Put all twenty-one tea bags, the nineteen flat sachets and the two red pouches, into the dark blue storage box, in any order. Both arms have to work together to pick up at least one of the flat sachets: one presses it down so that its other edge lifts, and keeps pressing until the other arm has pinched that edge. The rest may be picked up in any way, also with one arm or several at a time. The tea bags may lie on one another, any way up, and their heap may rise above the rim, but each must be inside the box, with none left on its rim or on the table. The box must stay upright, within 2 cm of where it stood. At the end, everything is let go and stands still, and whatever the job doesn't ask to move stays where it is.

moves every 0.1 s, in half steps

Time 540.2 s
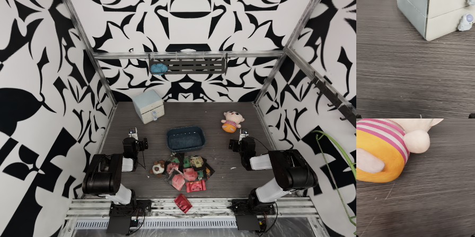C551 R596709376520551584598490483088 L435706376494546588600499507088

R486488482490486500500 L523482489490510507500
R473478466478472499500 L544464480478518516500
R449454438468446499500 L580430465464536528500
R431444418460424501500 L603406457453550537500
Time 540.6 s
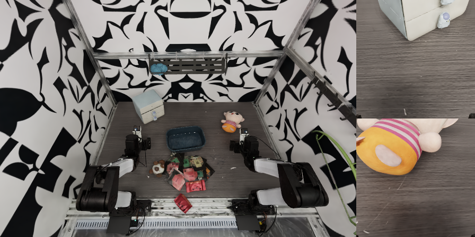C551 R592703371509556582599489497088 L444697375502552585600505495088

R414448398456406503500 L613412437439562542500
R402460379452392507500 L614434412427568549500
R393472362457382511500 L611454393423576548500
R387468353466378520500 L610454383424584546500
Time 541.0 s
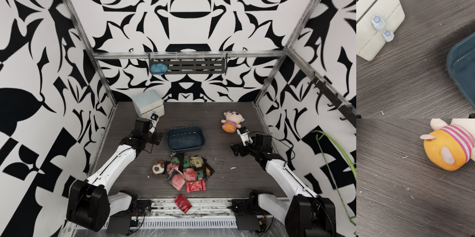C551 R582692358474568569590492543088 L466677370518570569589519458088

R381452351484376528500 L609448384431590537500
R380436353499378539500 L614440385436596530500
R383424358516386549500 L609434384444596519500
R390414363526394556500 L607430387450596511500
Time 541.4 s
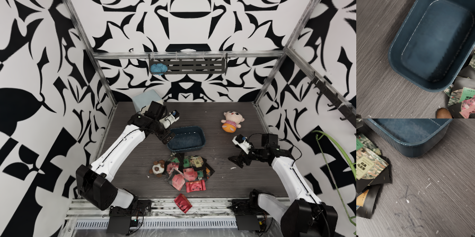C551 R570686342439565544560502580088 L484665362531586542562515423088

R408422386527416554500 L583444397458582504500
R425426406527434552500 L563456410466568500500
R450440439519460539500 L531480426473544500500
R468452462512478528500 L513490445480526500500
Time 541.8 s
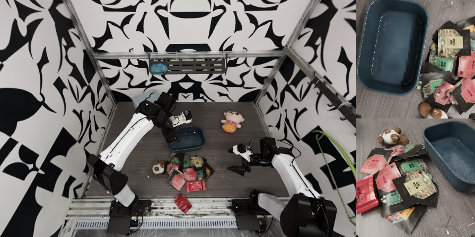C551 R560680328415547523527501596088 L497657353540590518532504405088

R481460479506490519500 L502496460487516501500
R487466488504494515500 L503494472491510499500
R490470490501496513500 L505492479494508498500
R491472491499498512500 L506492482494506498500
